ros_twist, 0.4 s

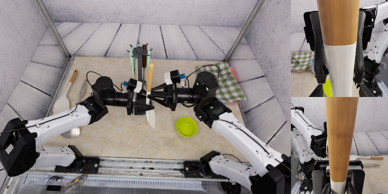R 192 -30 348, 3 100 -2, 100 -3 -3, 16. L 190 -31 296, -5 -100 -2, -100 5 2, 44. Camera -142 -11 825, 56 1 -83, 3 -100 2

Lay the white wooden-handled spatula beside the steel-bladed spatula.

right_twist: {linear: {x: -0.001, y: -0.001, z: 0.000}, angular: {x: 0.00, y: 0.00, z: 0.00}}
right_gripper: {position: 0.000}
left_twist: {linear: {x: 0.000, y: -0.001, z: 0.000}, angular: {x: 0.00, y: -0.01, z: -0.01}}
left_gripper: {position: 0.044}
